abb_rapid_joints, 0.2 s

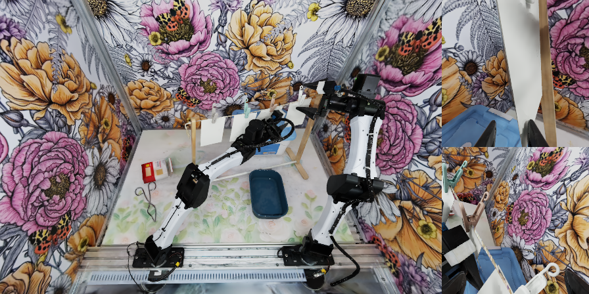R joints -16 114 143 -60 -75 -63, 435 -261 473, 49 86 -12, 76 -35 55, 91. L joints -47 137 124 17 8 7, 461 -227 324, 57 -82 7, -81 -57 -14, 31. Camera -156 55 882, 65 -1 -76, -1 -100 0
T_ROB_R: MoveAbsJ [-16.4,113.9,143.0,-59.8,-74.8,-63.0], vmax, fine, tool0;
T_ROB_R: g_MoveTo 90.6;
T_ROB_L: MoveAbsJ [-46.7,137.0,124.5,17.1,8.1,7.0], vmax, fine, tool0;
T_ROB_L: g_MoveTo 31.1;

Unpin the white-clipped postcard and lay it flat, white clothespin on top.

T_ROB_R: MoveAbsJ [-15.4,116.7,145.4,-61.1,-73.3,-62.9], vmax, fine, tool0;
T_ROB_R: g_MoveTo 90.5;
T_ROB_L: MoveAbsJ [-47.6,139.8,128.9,13.8,7.7,6.6], vmax, fine, tool0;
T_ROB_L: g_MoveTo 30.0;
